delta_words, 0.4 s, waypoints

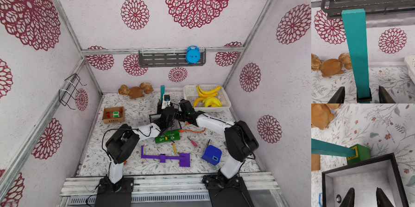R 113 763 531, -45 71 55, 83 55 -4, 30. L 41 645 563, -10 7 99, 99 8 9, 48. Camera 881, -1 77 64, 100 2 0

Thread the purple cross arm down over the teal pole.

R left 5 up 4 near 13 ccw 3 tipright 4 open 1 L left 45 up 51 near 24 tipaway 14 cw 19 tipleft 9 close 1
